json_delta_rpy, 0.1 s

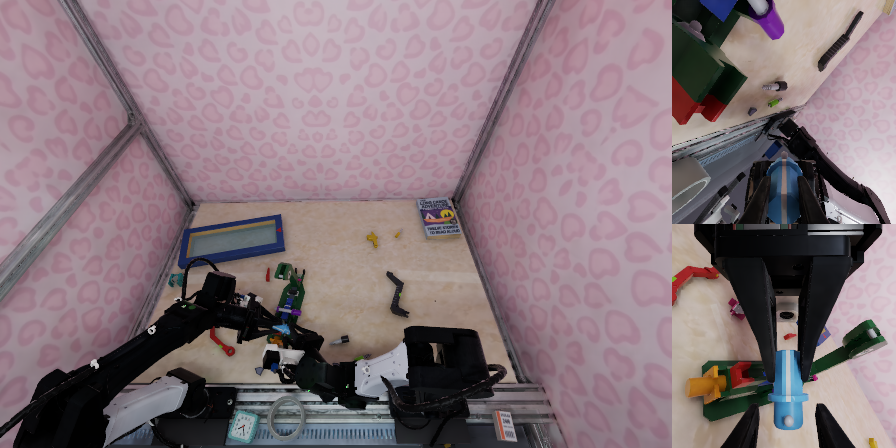R 142 57 125, 75 61 -27, 58 -41 70, 40. L 160 94 132, -3 -88 -48, 58 -41 70, 20. Camera -114 -80 884, 64 1 -77, 0 -100 -2

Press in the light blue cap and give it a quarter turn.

{"right": {"grip": 0.00}, "left": {"grip": 0.00}}
